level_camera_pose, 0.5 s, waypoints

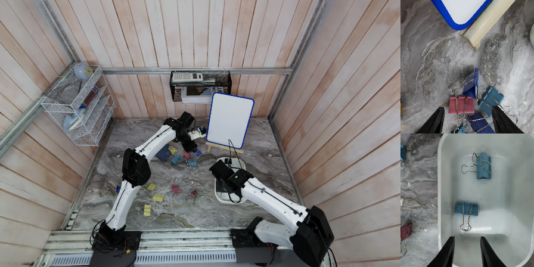R 123 788 325, 3 92 38, 100 -1 -6, 36. L -43 801 557, 35 93 15, 41 -1 -91, 57. Camera 895, 0 78 63, 100 0 0
R531697331503592538600499494036 L489700389535593515541499409057

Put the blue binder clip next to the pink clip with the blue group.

R531697331503592538600499494037 L489700390540590518541500409057
